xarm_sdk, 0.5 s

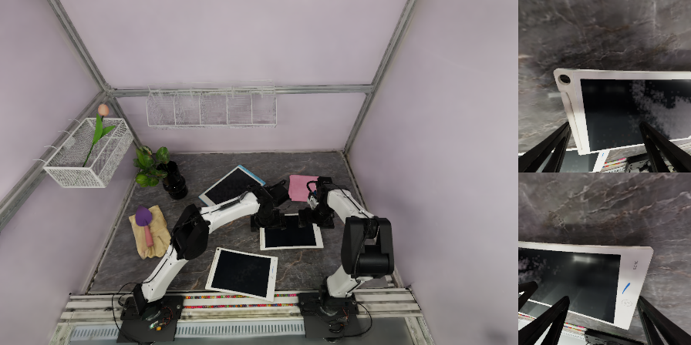R 271 -282 55, -1 19 -98, -1 -98 -19, 90. L 267 -115 41, -3 -17 -98, 2 -98 17, 90. Camera -112 -61 874, 64 -1 -77, -2 -100 0
right.set_servo_cartesian([270.6, -282.2, 54.8, -169.1, 0.5, -0.2])
right.set_gripper_position(850)
left.set_servo_cartesian([267.4, -114.7, 41.3, 170.1, 2.0, 0.9])
left.set_gripper_position(850)

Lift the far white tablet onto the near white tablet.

right.set_servo_cartesian([250.2, -240.7, 54.6, -167.3, 0.7, -0.5])
left.set_servo_cartesian([253.4, -96.5, 53.0, 166.8, 0.7, -0.3])
